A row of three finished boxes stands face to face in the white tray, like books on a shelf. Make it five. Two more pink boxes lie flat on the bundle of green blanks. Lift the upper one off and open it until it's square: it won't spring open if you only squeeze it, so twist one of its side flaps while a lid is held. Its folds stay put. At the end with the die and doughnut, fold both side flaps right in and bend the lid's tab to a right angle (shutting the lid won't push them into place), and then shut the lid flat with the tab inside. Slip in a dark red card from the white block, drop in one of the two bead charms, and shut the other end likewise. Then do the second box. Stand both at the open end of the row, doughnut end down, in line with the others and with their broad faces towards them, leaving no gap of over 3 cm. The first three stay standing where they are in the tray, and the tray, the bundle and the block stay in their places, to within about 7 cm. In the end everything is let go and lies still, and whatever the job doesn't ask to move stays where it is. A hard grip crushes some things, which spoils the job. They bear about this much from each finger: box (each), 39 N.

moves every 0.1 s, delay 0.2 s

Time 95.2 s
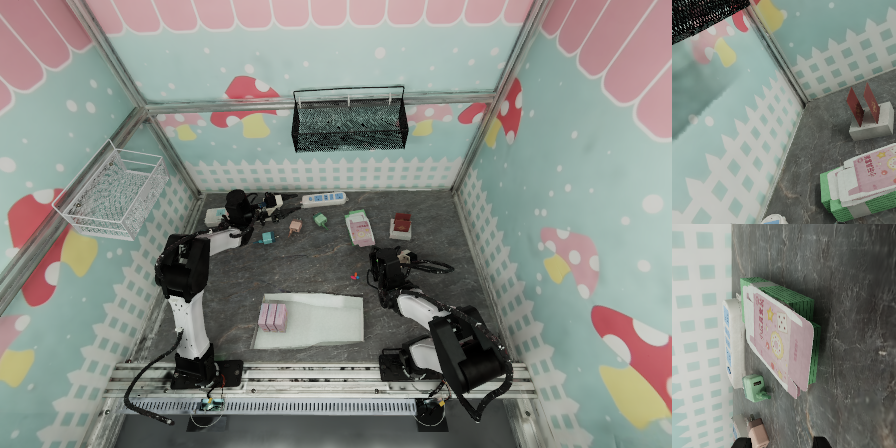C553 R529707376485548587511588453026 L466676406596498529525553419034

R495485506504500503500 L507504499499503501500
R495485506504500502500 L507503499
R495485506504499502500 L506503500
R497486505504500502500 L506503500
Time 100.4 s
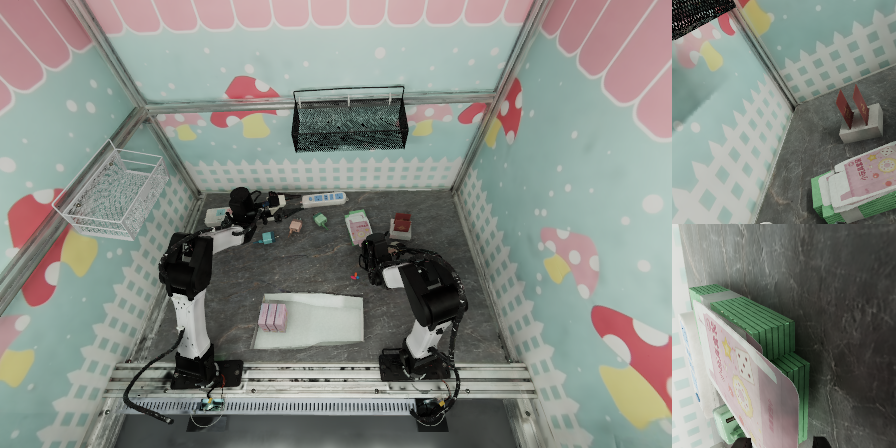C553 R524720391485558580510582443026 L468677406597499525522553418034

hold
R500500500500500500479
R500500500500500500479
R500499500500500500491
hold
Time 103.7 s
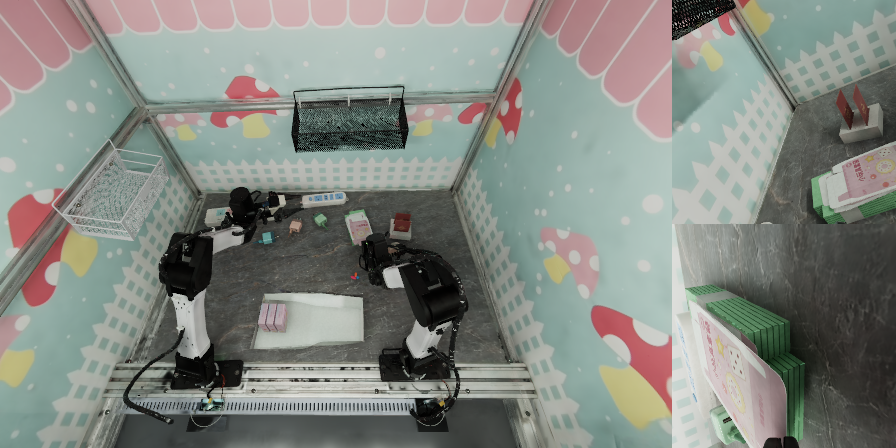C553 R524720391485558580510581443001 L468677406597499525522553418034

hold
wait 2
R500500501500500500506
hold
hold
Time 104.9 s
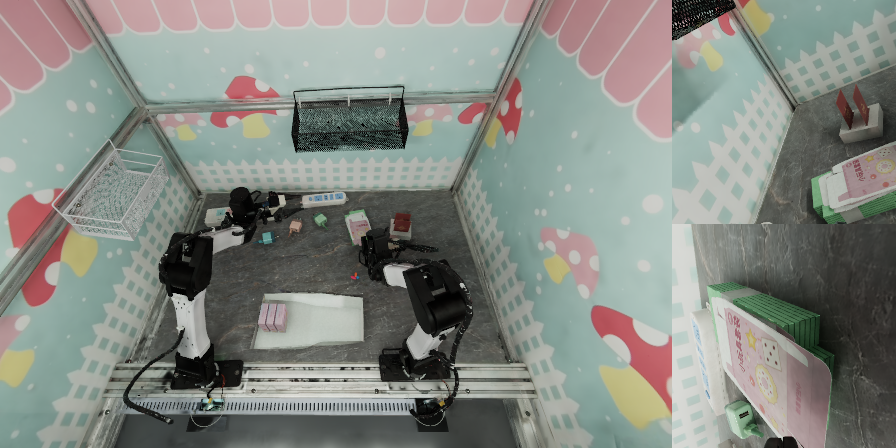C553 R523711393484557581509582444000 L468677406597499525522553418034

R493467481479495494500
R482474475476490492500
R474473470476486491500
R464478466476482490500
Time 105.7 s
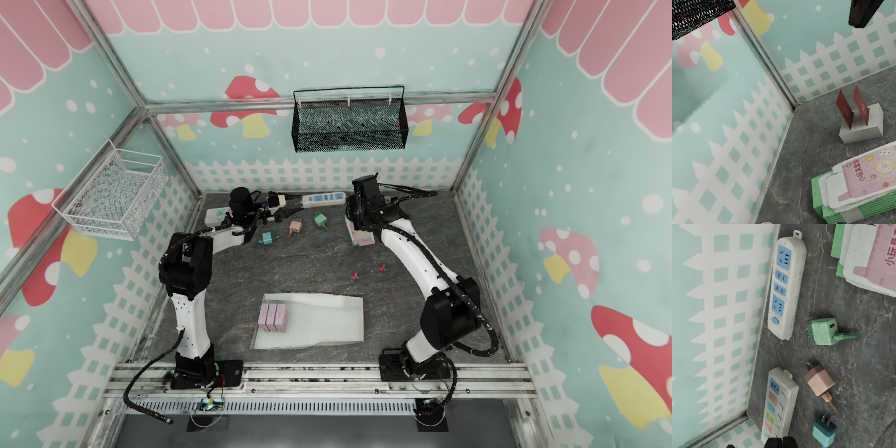C553 R507668393474568569523574436000 L468677406597499525522553418034

R493516474496459467500
R504524479505450460500
R504520487510444458500
R503515492514440458500
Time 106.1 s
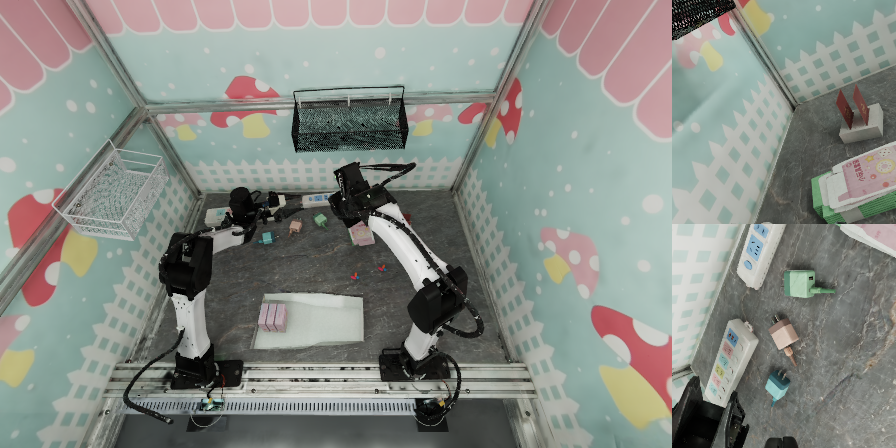C553 R498665387470578555554562442000 L468677406597499525522553418034

R501514494516438457500
R500512495517437458500
R500511496518437458500
R501511496518437458500
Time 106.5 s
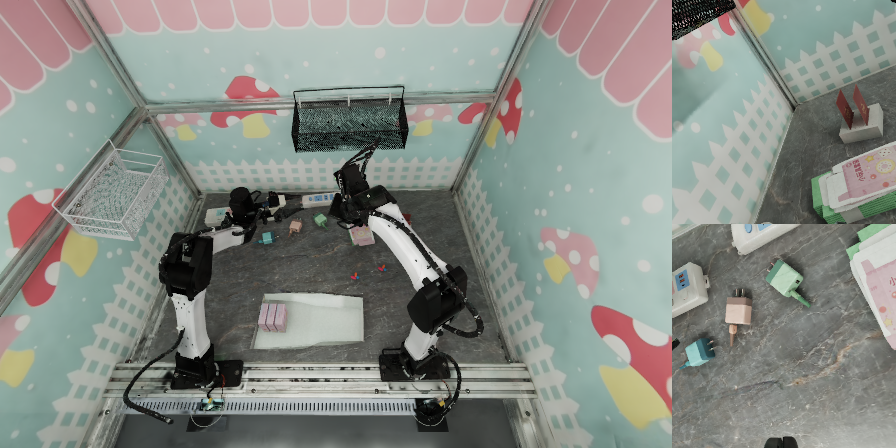C553 R499667385471580552592538492000 L468677406597499525522553418034

R500511496518437458500
R500511496518437458500
R501511496518437458500
R501511496518437458500
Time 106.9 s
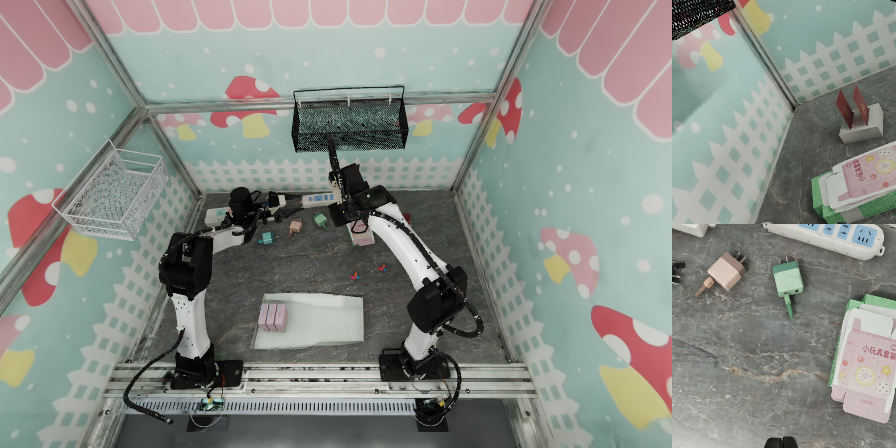C553 R499667385472581552586497551000 L468677406597499525522553418034

R501511496518437457500
R501511496518438458500
R501511496518438458500
R501511496512455469500
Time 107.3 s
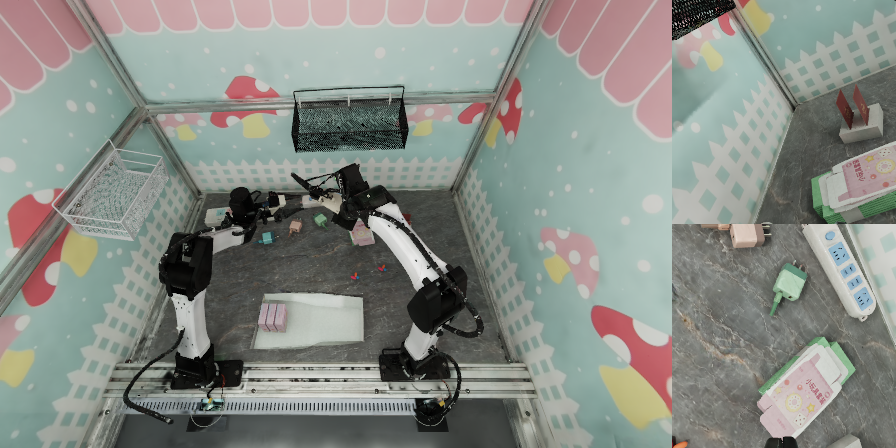C553 R500667385472580552535458584000 L468677406597499525522553418034

R501511496505472479500
R502511496500485488500
R502511497498492493500
R502511497496496495500
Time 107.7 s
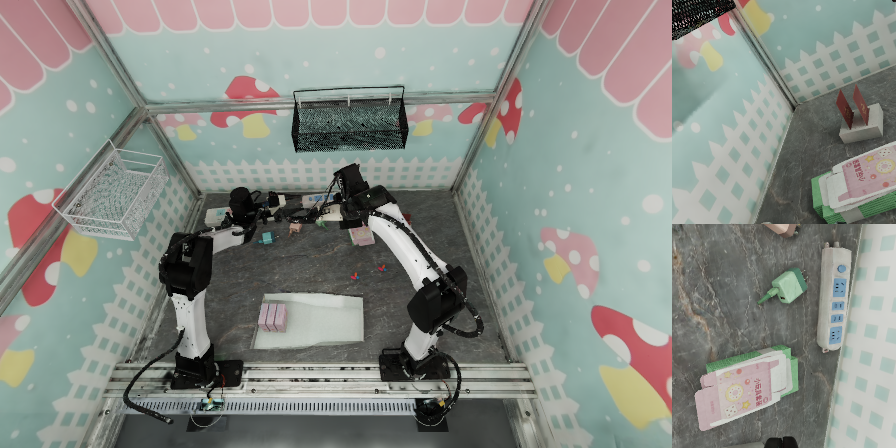C553 R500667385472580552486442581000 L468677406597499525522553418034

R501511496496498496500
R501510496496499497500
R501507496497500499500
R502504498
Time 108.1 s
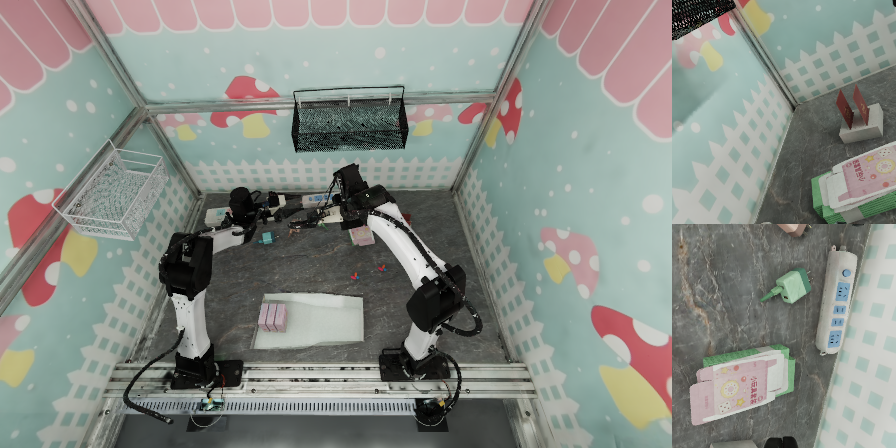C553 R500668385473582551479443580000 L468677406597499525522553418034

R501503499
R500502499
R500502499
R500502499
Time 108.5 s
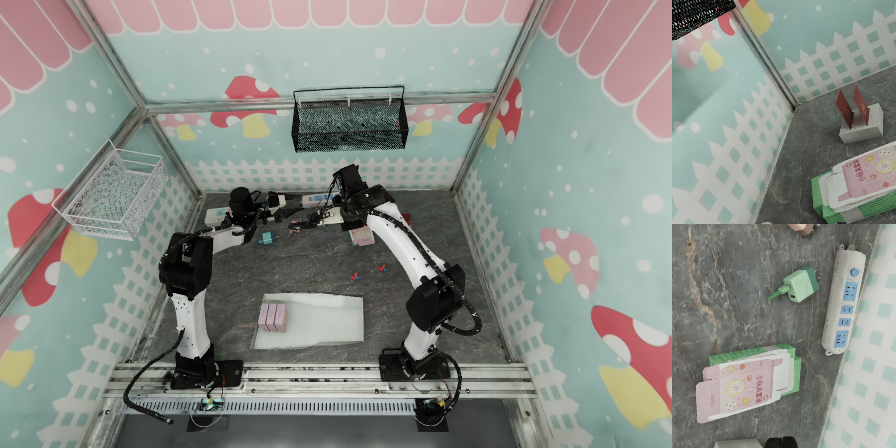C553 R500669384473583550478445581000 L468677406597499525522553418034

R500502499
R500502499
R500502499
R500502499
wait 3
R499498501
R499498501
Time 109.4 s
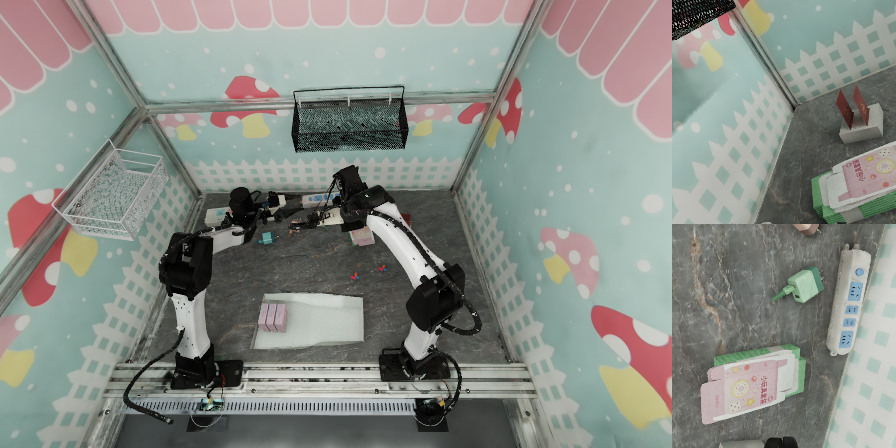C553 R500670384473583549479446581000 L468677406597499525522553418034

R500498501
R500498501
hold
R500498501494517510526
R500498501488534521526
R500498501483548529516
R500498501481556534500
R500498501480560536500
R500498501479562537500
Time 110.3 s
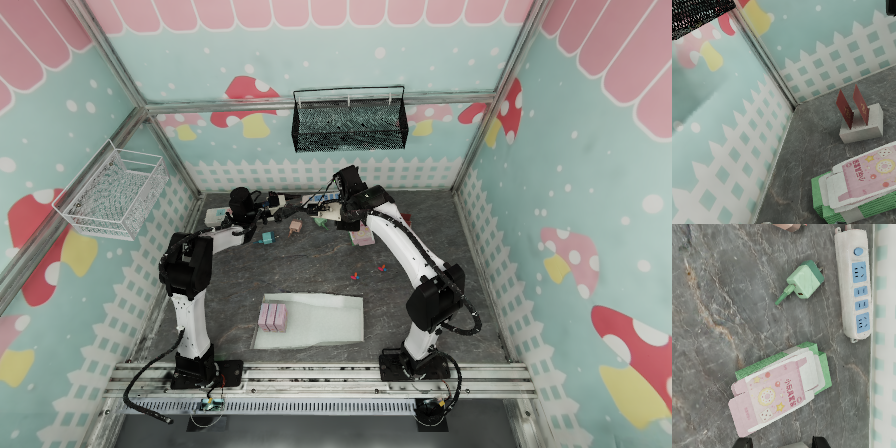C553 R500670384473583549521456587025 L468677406597499525522553418034

R500498501479562538500
R500498501479563538500
R500498501478563538500
R500498501478563538500
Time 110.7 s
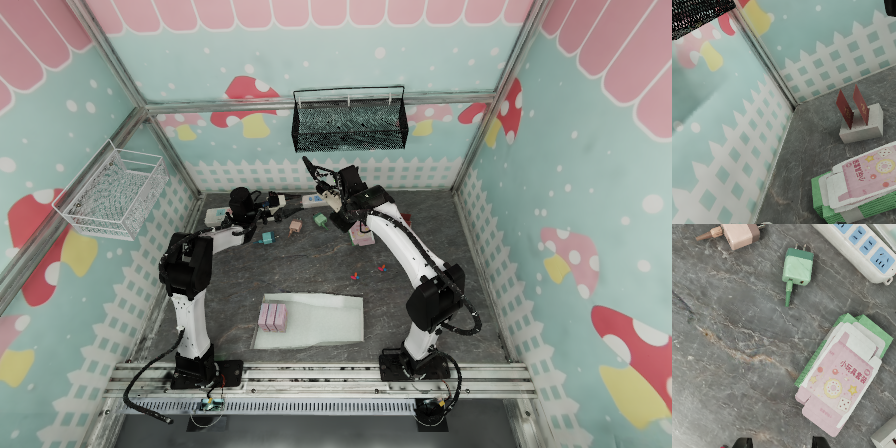C553 R500670384473583548572484567025 L468677406597499525522553418034

R500498501478563538500
R500498501479563538500
R500498501479563538500
R500498501479563538500
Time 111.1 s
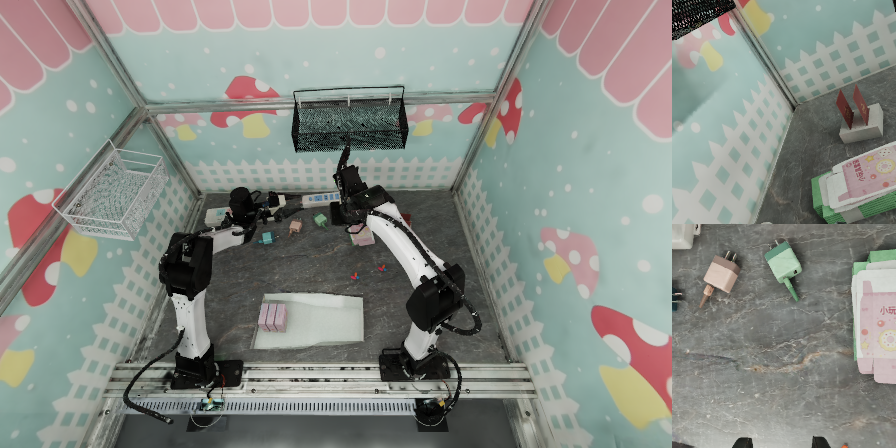C553 R499670384473583548596524513025 L468677406597499525522553418034

R500498501479563537500
R500498501479562537500
R510510500490547530500
R519522499501533521500
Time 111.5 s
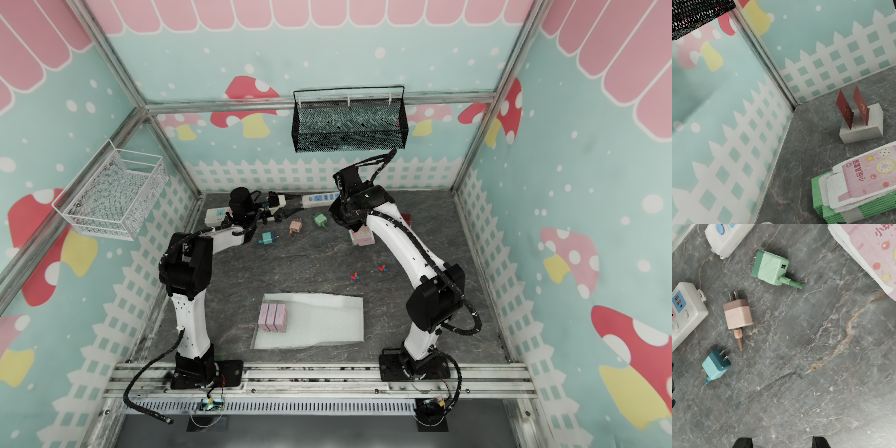C553 R499670384472583548570552451025 L468677406597499525522553418034

R521521499507521513500
R521510507516516510500
R521503515523514509500
R520503513521511506500
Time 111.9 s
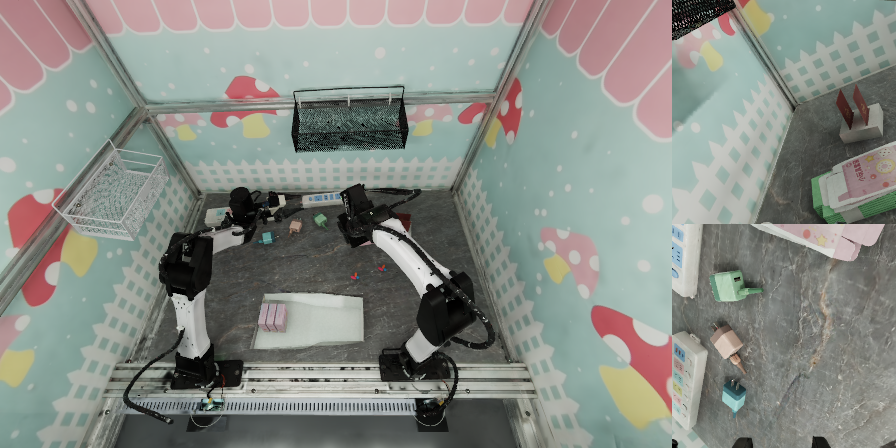C553 R504682379473583549539556427025 L468677406597499525522553418034

R523505514521511506500
R523505516524512506500
R522504513521511505500
R522504513522511505500
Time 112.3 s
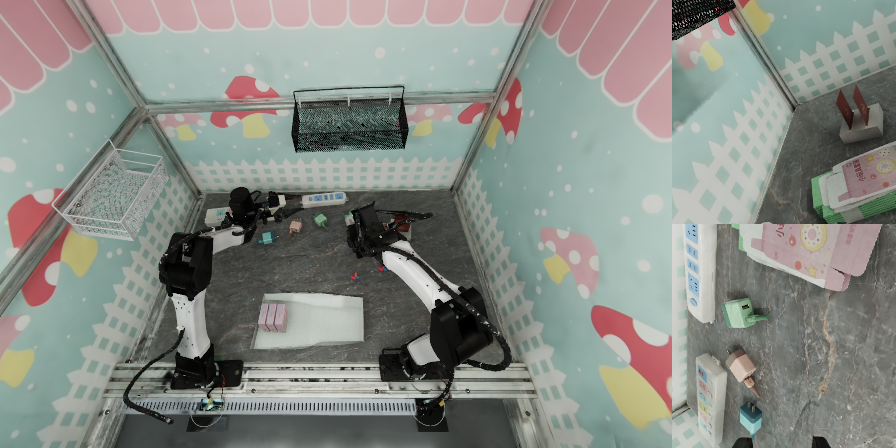C553 R510690378473574562528567431025 L468677406597499525522553418034

R520498516523510505500
R522500513522510505500
R516492514518508503500
R513487515518508503500
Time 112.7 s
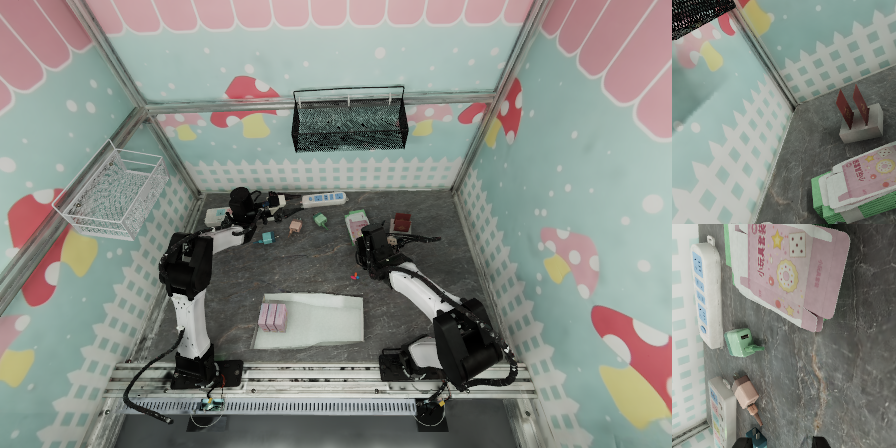C553 R517700377476565572520576438025 L468677406597499525522553418034

R511485514517507503500
R514492510515507502500
R514493509513507502500
R512490509513506501500
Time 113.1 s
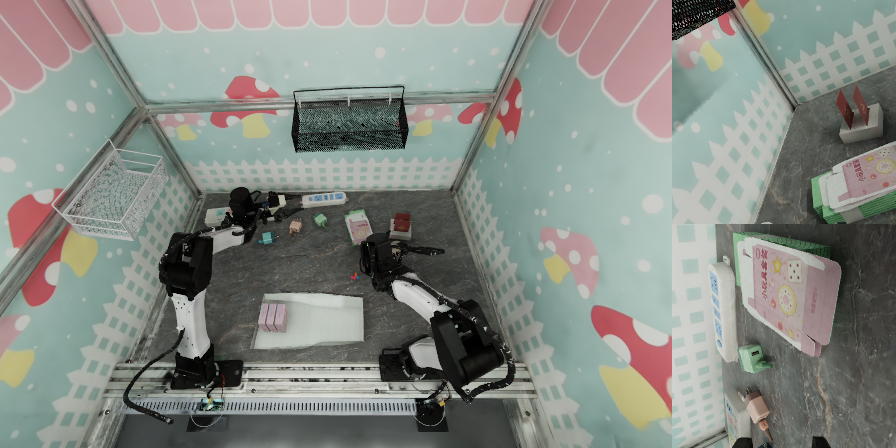C553 R520703378477557579514582445025 L468677406597499525522553418034

R510489509512506501500
R511491508511506501500
R511493508510506500500
R512494507509506500500
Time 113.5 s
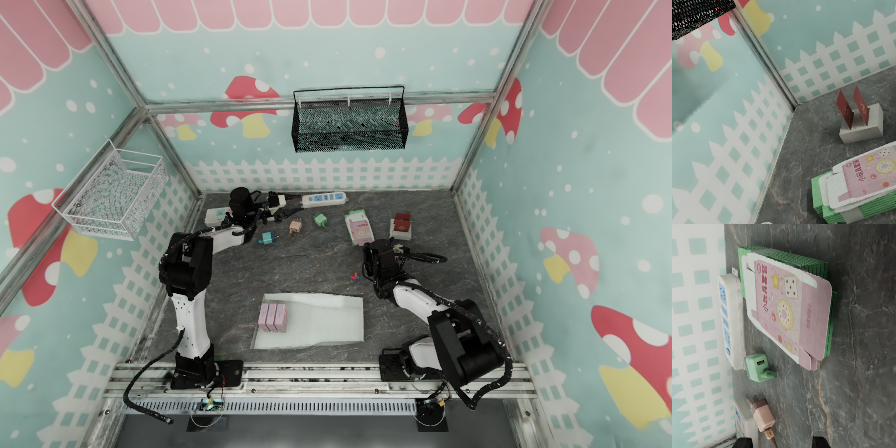C553 R522704378479552583511586449025 L468677406597499525522553418034

R509493508508505499500
R508493507506504499500
R506493507505504499500
R506494506505504498500
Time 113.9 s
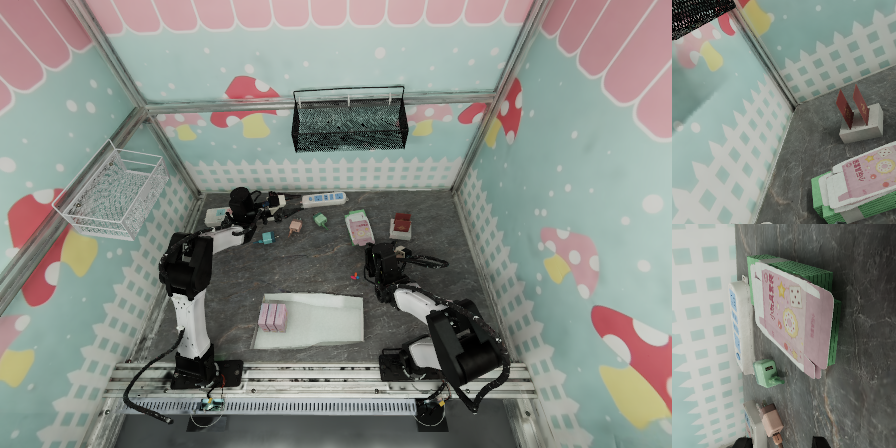C553 R524704378480547586508588453025 L468677406597499525522553418034

R506495505504504498500
R506496505503503498500
R505497504503502498500
R504498503502502498500
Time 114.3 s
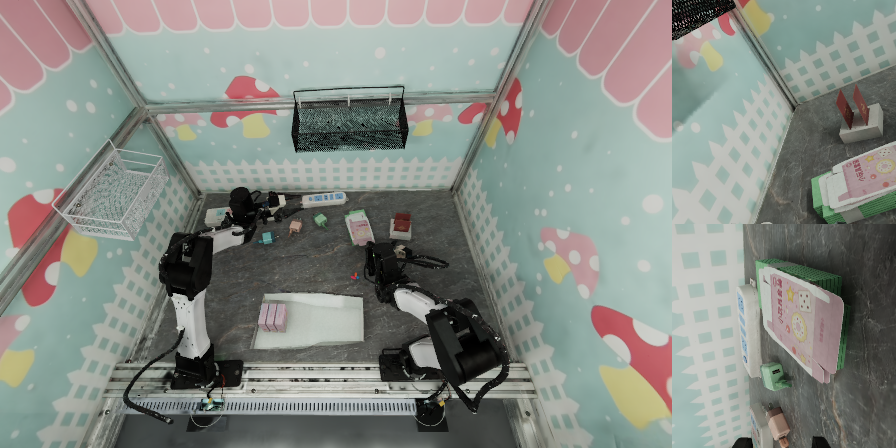C553 R525703379481545587507589455025 L468677406597499525522553418034

R502498502
R501499500
R500500500
hold
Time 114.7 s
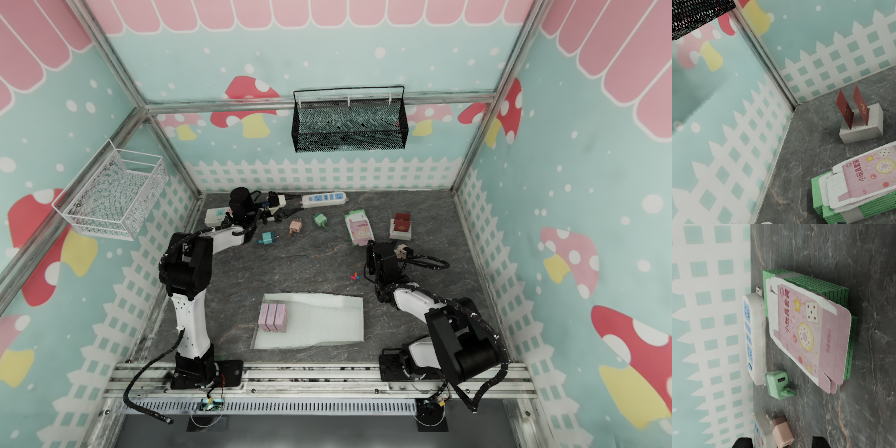C553 R526703380484544588507590457025 L468677406597499525522553418034

hold
hold
R497513507496499500500
R496526515492499499500
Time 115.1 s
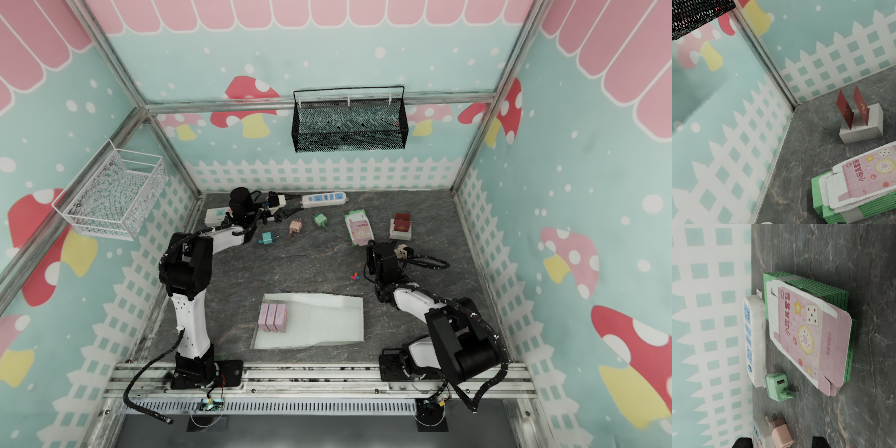C553 R526703380484544588508590457025 L468677406597499525522553418034

R495529518491499499500
R494519522494499500500
R492507523498499502500
R492505522499499502500
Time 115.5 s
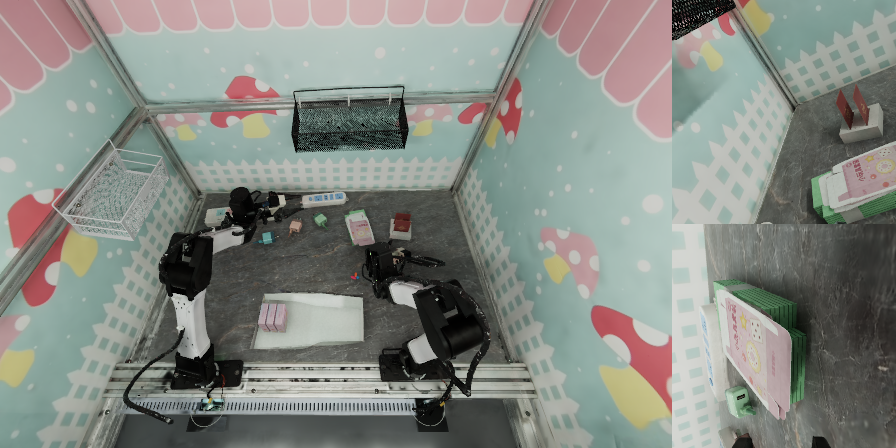C553 R526714382487554583511584447025 L468677406597499525522553418034

R493505518499499502500
R494503516
R495500515
R495498515501499503500
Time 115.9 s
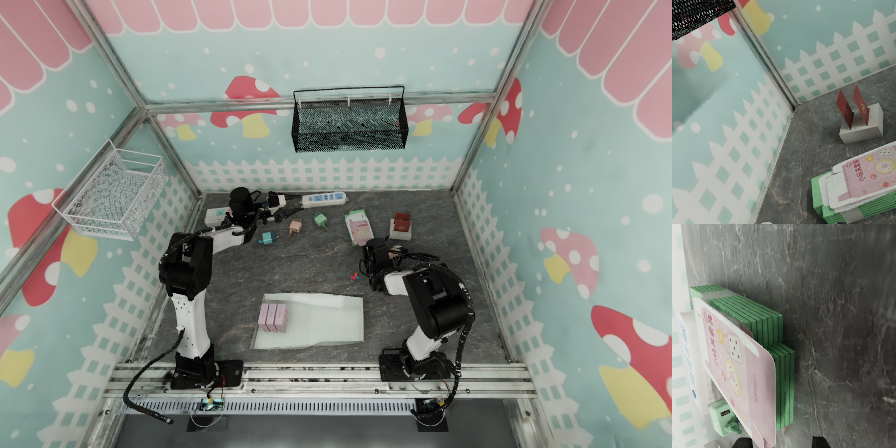C553 R525719387488558581512582443025 L468677406597499525522553418034

R495496513501499503500
R494495514501499503500
R494497513501499503500
R495499514501499503500
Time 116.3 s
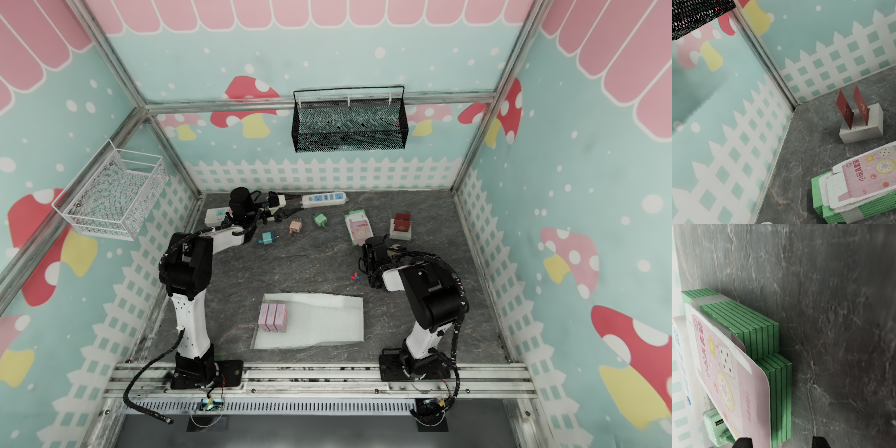C553 R525721389488558580512581443025 L468677406597499525522553418034

R496498511501499503500
R496495509501499503500
R496493508502499503500
R496492508502499503500
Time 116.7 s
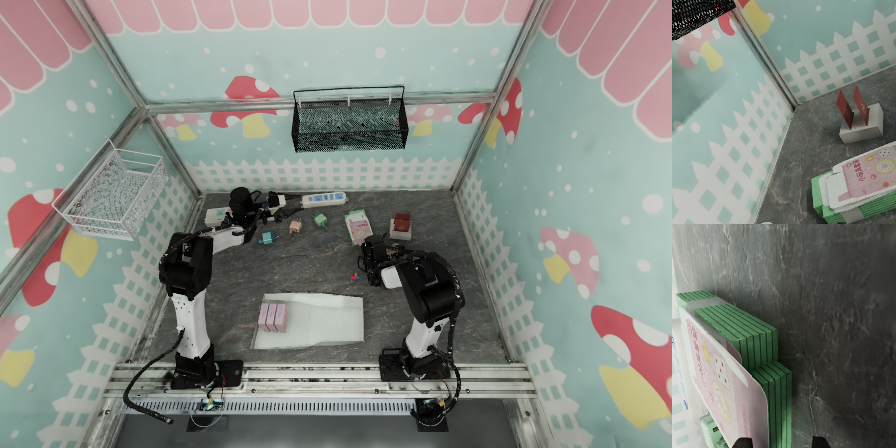C553 R524722391488559580512581442025 L468677406597499525522553418034

R496493507502499502500
R496494506
R497495505
R498498503
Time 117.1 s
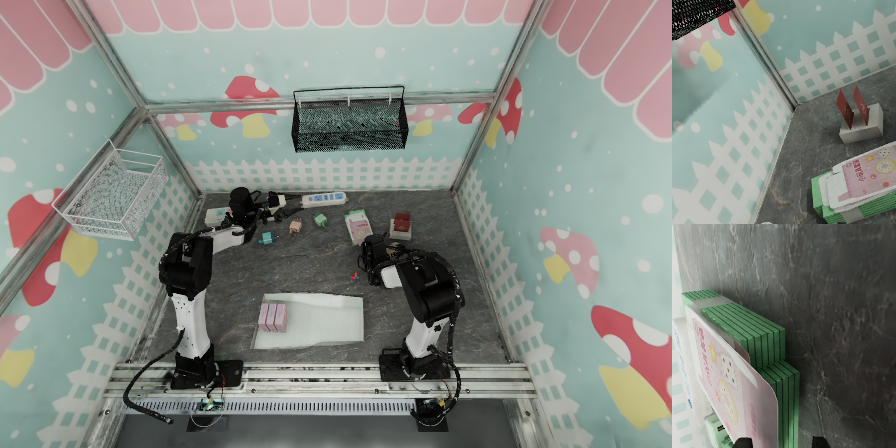C553 R524721392487557581511582444025 L468677406597499525522553418034

hold
hold
hold
hold
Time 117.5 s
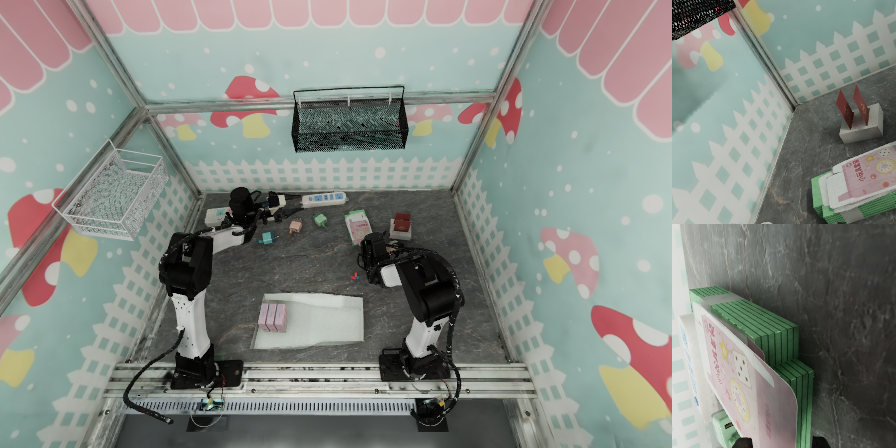C553 R523721393486557581511582444025 L468677406597499525522553418034

hold
R500500500500500501480
R500500500500500501480
R500500500500500500491
hold
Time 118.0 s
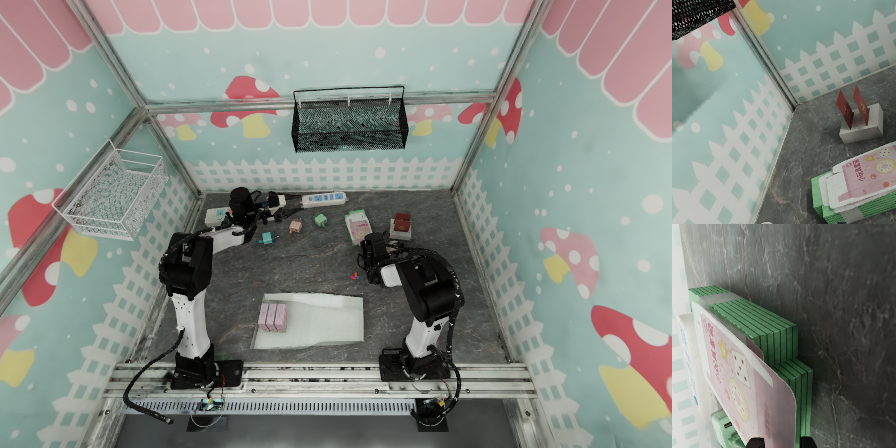C553 R523721393485557581511582444010 L468677406597499525522553418034

hold
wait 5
R500479501497500500500
R500458502495500499500
R500438502493500499500
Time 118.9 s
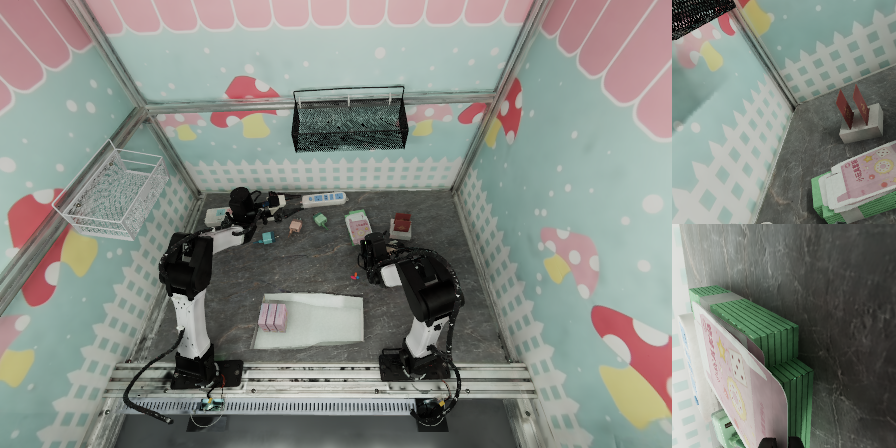C553 R523721393485557581511582444005 L468677406597499525522553418034

R500430499492499499500
R497442489487497497500
R493457480481495495500
R483465472478490493500
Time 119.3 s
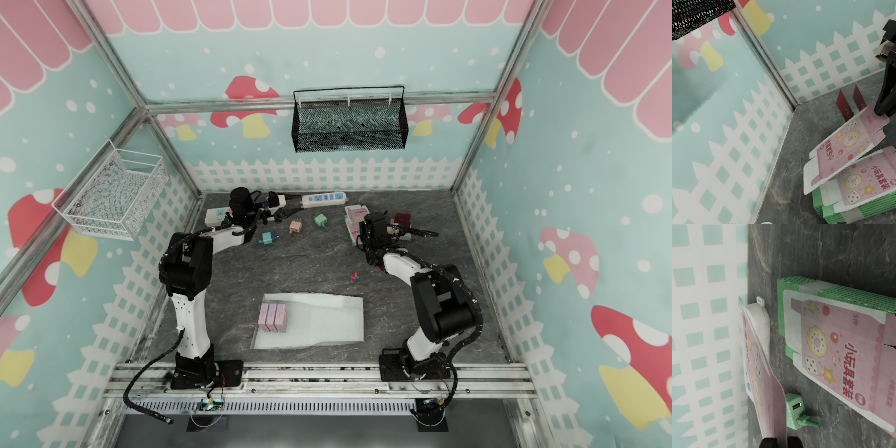C553 R521694399484555582509583445004 L468677406597499525522553418034

R475466467477486492500
R465470461477482491500
R461479458476480490500
R461490457475479489500
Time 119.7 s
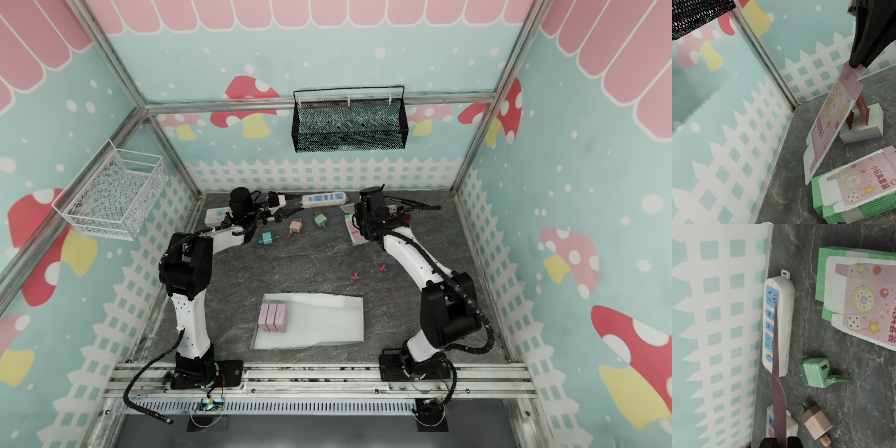C553 R513675397479565573517576438004 L468677406597499525522553418034

R462494456474479489500
R478502463485469478500
R493509470497458469500
R504517475506449462500
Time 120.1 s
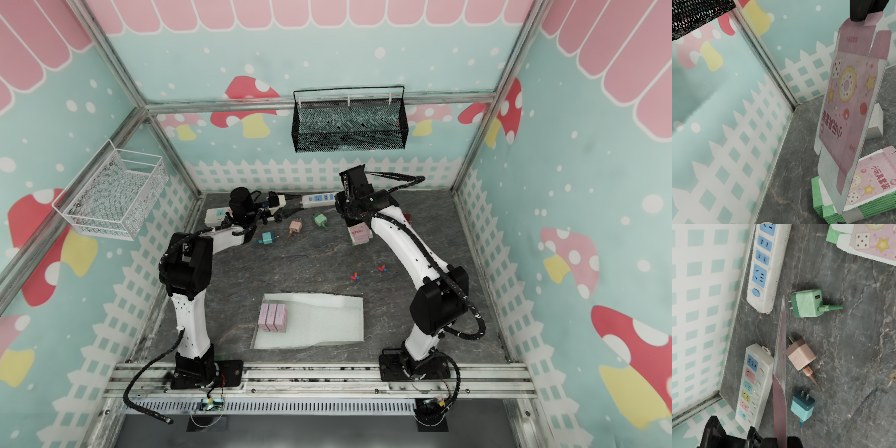C553 R498665390470576558537565434004 L468677406597499525522553418034

R505515483512443459500
R503510487515440459500
R502509489517438459500
R502508491518437459500
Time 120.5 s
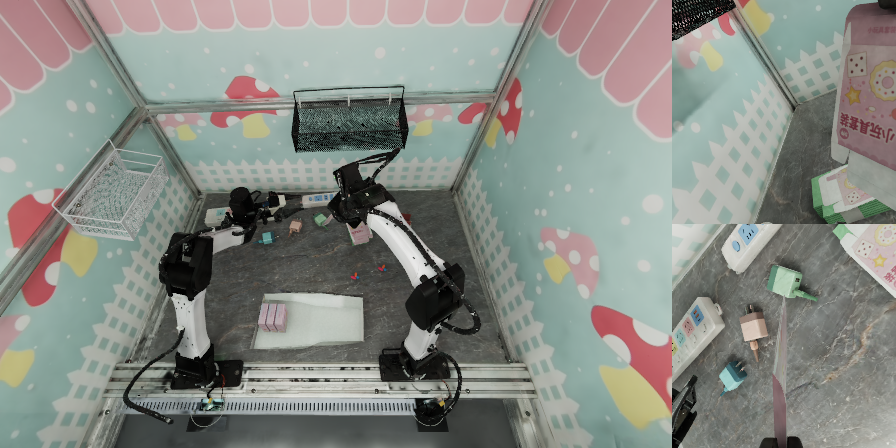C553 R499668386472581552582548470004 L468677406597499525522553418034

R502507492518436459500
R502507491518436459500
R501507491518436459500
R501506492519436459500
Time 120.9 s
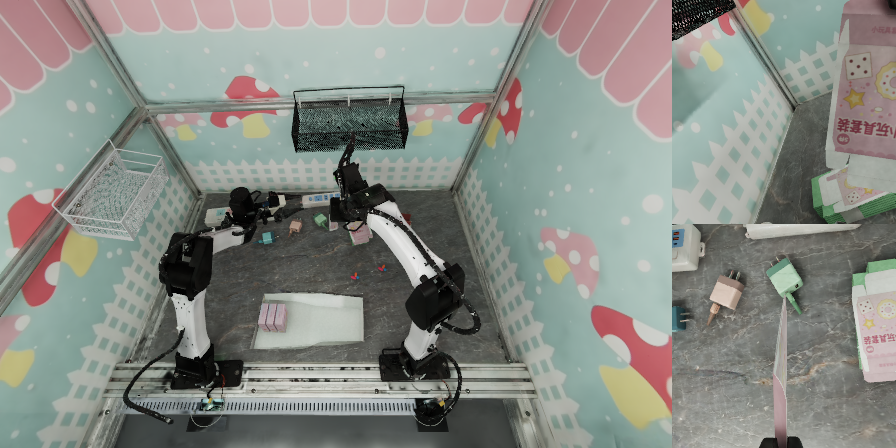C553 R499668386472581551594513531004 L468677406597499525522553418034

R502506493519437459500
R502506493519437459500
R502506493519437459500
R502506493519437459500
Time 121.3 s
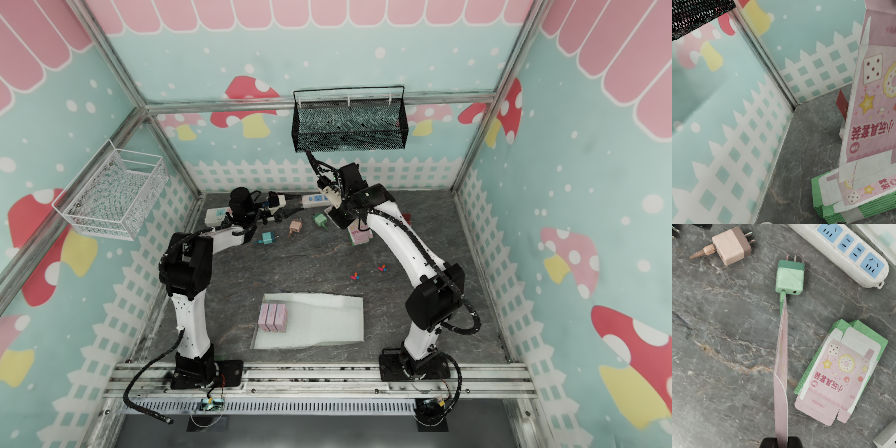C553 R499668386472582551565476573004 L468677406597499525522553418034

R502506493519437459500
R502506493513454470500
R502506493507471481500
R502506493502485489500
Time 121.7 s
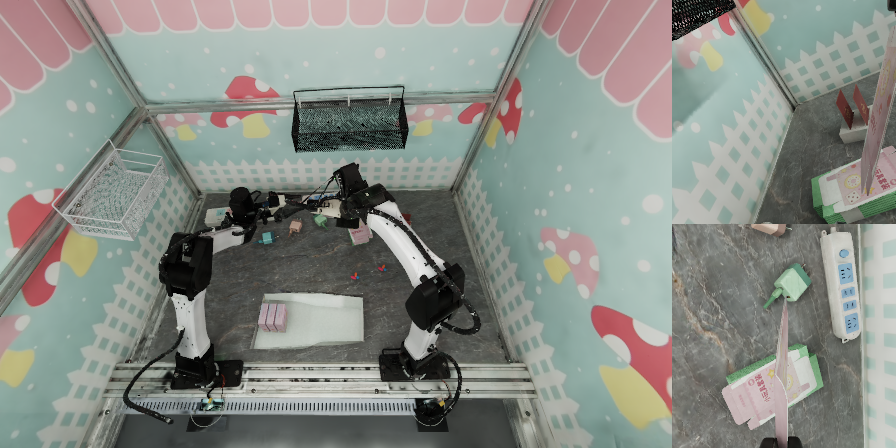C553 R500668386473581551502447585004 L468677406597499525522553418034

R502506493499492494500
R502506493498496496500
R502506493497497497500
R502506493497499498500
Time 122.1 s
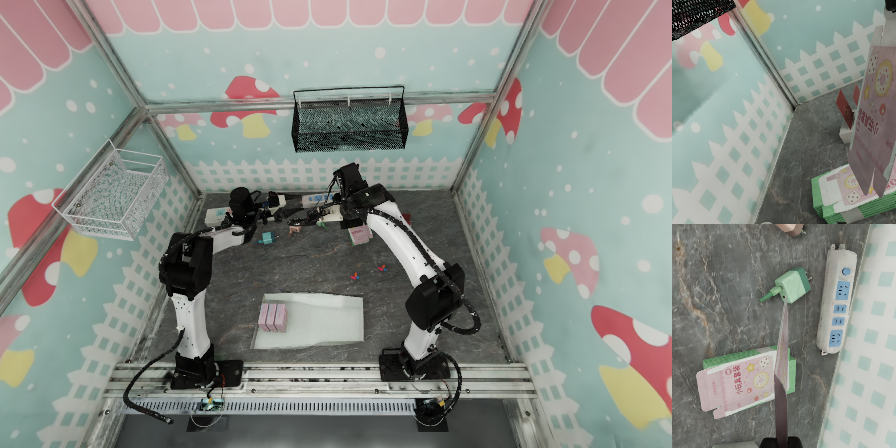C553 R500668386473581551480443580004 L468677406597499525522553418034

R502505494497500499500
R501504495
R501503497
R501503498
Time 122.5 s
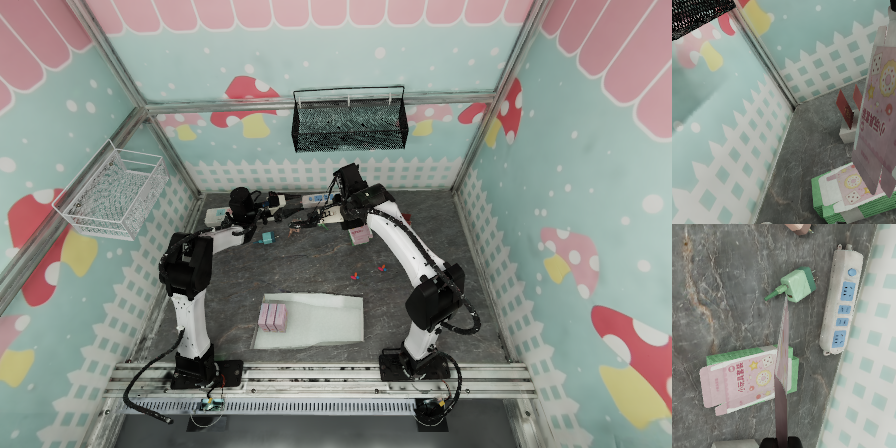C553 R500669385473582550478445580004 L468677406597499525522553418034

R500502498
R500502499
R499500499
hold
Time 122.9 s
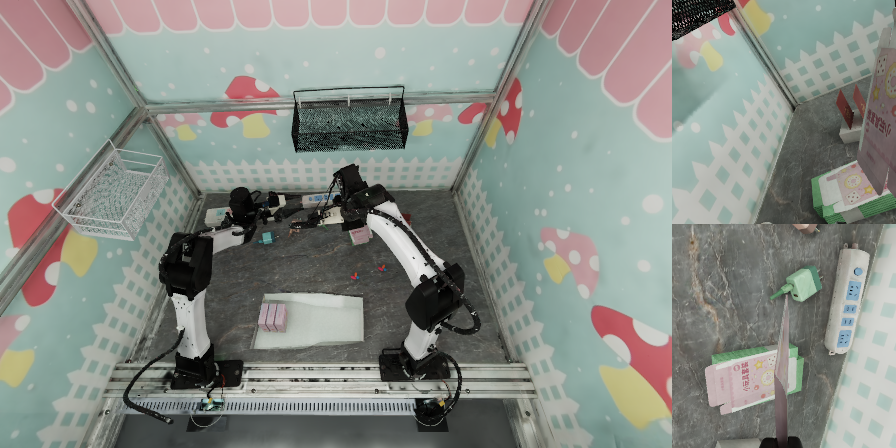C553 R501670384474583549478446581004 L468677406597499525522553418034

hold
hold
hold
hold
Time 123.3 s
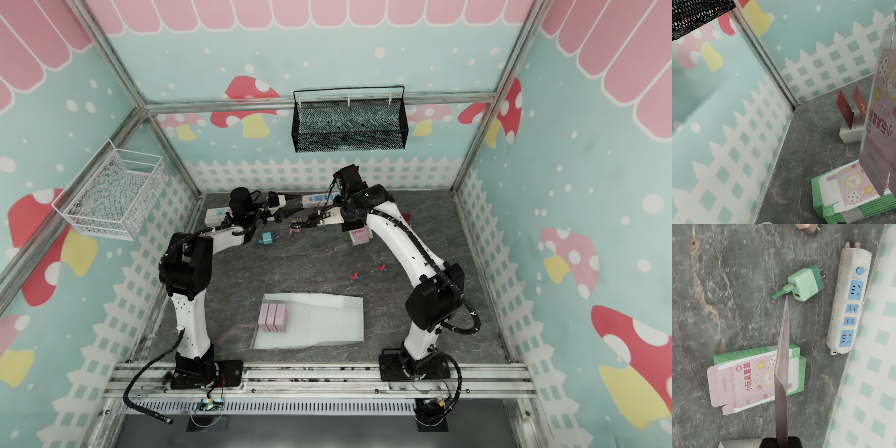C553 R501670384474583549479446581004 L468677406597499525522553418034

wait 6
L506512493502501500500
L512524486503501500500
L517536479504502500500
L516533482503502500500
L517530484504501499500
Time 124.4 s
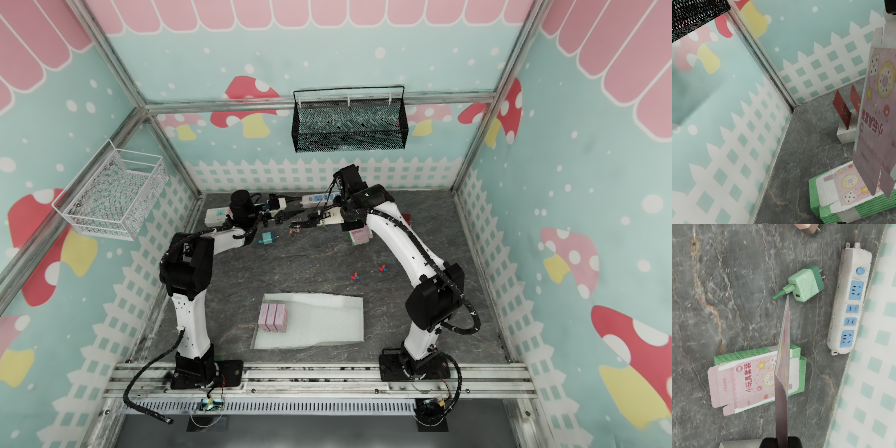C553 R500670384474584548479446582004 L470680404597499524521554418034

L517525487506500499500
L518525486506500499500
L515521489505500499500
L516512495504499499500
